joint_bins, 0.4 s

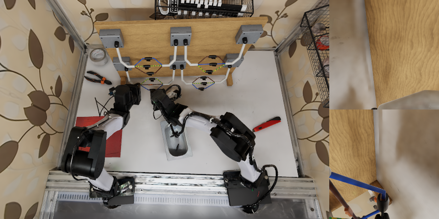R joints 47 128 82 13 17 117, 434 100 69, 75 39 -53, -58 1 -81, 1. L joints -15 106 49 27 4 -97, 467 169 87, 81 -30 -50, 52 -2 86, 10. Camera 66 55 886, 32 -1 -95, -6 -100 -1

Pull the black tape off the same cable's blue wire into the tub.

119 121 108 156 90 120 0 128 128 128 128 128 128 0
